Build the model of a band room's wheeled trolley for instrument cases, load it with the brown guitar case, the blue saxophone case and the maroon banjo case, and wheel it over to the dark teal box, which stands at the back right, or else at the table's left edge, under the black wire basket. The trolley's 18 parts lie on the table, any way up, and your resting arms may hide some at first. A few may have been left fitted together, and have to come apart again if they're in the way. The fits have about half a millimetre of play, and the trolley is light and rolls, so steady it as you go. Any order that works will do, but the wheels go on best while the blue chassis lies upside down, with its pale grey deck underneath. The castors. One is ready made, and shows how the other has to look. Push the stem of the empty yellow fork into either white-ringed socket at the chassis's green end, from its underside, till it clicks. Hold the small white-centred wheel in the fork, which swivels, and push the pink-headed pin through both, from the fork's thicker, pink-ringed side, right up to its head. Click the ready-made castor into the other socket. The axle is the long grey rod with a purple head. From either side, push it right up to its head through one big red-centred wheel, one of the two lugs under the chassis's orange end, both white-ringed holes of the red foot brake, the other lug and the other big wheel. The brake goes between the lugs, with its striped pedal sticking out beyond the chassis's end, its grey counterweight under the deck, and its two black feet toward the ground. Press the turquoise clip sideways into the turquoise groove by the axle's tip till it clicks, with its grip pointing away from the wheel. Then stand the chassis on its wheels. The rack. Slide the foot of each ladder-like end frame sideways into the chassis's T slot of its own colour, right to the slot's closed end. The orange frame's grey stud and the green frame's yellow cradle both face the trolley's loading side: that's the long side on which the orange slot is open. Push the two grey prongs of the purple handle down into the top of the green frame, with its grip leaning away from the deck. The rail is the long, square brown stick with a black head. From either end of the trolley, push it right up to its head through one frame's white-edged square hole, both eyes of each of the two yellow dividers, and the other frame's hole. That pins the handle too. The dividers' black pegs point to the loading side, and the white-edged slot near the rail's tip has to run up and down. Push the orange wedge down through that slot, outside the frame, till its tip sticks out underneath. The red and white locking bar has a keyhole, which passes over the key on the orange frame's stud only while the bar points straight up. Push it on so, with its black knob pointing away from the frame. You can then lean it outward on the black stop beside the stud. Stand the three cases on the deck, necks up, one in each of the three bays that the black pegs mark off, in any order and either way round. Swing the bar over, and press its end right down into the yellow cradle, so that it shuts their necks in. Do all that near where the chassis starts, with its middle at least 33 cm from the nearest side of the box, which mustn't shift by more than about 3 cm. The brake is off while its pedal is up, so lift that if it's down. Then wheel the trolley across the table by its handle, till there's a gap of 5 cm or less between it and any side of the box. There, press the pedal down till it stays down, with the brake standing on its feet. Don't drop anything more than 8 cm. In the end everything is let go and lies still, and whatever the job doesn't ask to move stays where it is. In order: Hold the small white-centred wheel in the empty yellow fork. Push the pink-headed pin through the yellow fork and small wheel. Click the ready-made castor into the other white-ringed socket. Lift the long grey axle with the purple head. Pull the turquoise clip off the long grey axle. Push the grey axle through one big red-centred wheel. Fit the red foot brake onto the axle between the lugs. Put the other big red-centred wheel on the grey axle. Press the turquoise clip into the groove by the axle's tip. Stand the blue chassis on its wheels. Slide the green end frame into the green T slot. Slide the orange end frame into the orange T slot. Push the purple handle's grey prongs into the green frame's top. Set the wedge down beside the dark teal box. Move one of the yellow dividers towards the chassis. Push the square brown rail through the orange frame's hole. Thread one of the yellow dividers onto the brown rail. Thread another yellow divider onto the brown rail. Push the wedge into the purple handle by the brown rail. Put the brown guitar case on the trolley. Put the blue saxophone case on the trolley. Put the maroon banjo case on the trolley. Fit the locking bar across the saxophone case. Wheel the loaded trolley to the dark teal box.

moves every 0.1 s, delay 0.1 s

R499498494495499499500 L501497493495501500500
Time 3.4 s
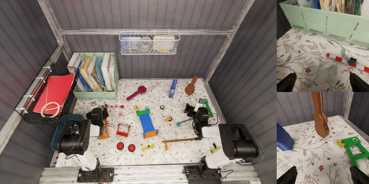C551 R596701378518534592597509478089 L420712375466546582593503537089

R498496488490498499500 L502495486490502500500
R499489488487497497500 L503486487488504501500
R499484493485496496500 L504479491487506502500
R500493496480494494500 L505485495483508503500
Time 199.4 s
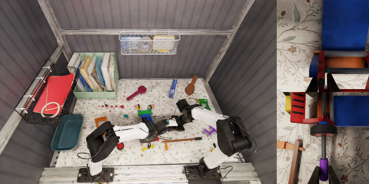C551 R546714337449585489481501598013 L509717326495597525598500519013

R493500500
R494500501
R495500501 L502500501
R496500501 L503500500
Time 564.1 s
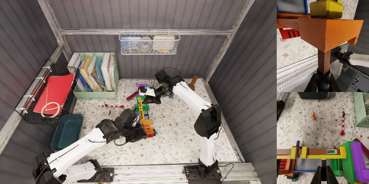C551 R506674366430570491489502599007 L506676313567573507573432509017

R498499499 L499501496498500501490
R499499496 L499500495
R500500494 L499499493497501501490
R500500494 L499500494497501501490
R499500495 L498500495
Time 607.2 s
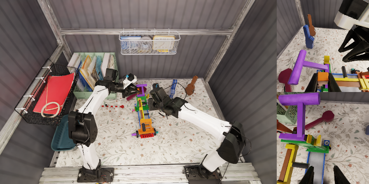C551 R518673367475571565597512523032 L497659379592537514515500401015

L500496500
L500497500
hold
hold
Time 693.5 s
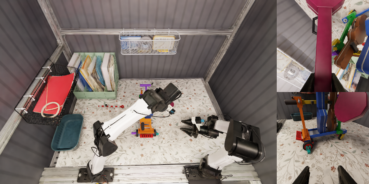C551 R564697338407515532533500595046 L522651361498562578429554455025

L511512483506508530490
L511512484507508530490
L511513483507508531490
L511513483508508531490
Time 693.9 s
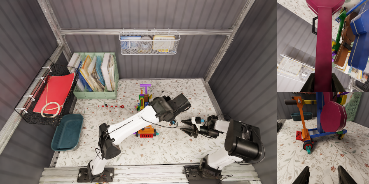C551 R564697338407515532532500595046 L527653352494558581413537467025

L512512483508508530490
L511510485508507527490
L508508491508505522490
L504508494508504519490
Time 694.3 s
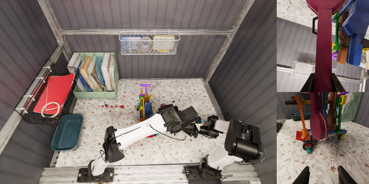C551 R564697338407515532533500595046 L531656344492554584404518479025

L501508496508504517490
L500510497507503516490
L497506499507501512490
L493498502507500507490
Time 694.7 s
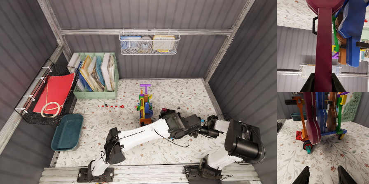C551 R564697338407515532533500595046 L532660341491552585401506485025

L490497504507499506490
L488495503506499505490
L488492504506499503490
L489493504506498503490
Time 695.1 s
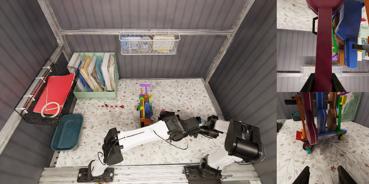C551 R564697338407515532533500595046 L531662341490552585401503486025

L492493504506498503490
L495494505506498503490
L495495506506498503490
L495494505506498503490
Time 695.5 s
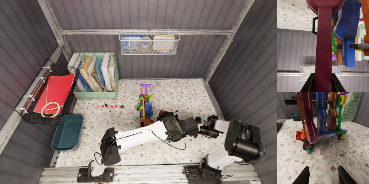C551 R564697338407515532533500595046 L529662340490552585401503487025

L495493505506498503490
L495492505506498503490
L495493505506498503490
L496494504504498502490
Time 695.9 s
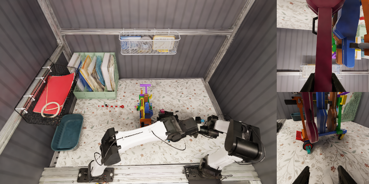C551 R564697338407515532533500595046 L529661341489549586401503486025

L497497503503499502490
L499499501
hold
hold
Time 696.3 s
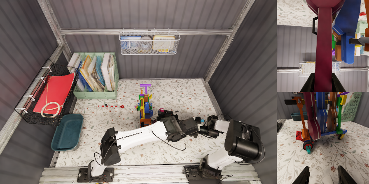C551 R564697338407515532533500595046 L528660342488546588401502485025

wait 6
L498501500500499499490
L496500501501498498490
L492501500501498498490
L488501500502499498490
L483498499502499497490
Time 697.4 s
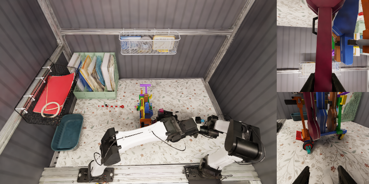C551 R564697338407515532533500595046 L527662341487546588401499485025

L481494500502499496490
L481492502502499496490
L482494503502499497490
L483497503
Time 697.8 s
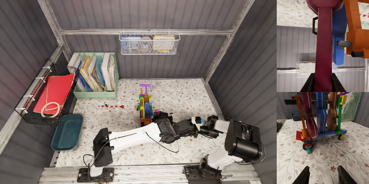C551 R564697338407515532533500595046 L521662340487546588401501485025

L484499502
L484499502
L484498502
L489497503
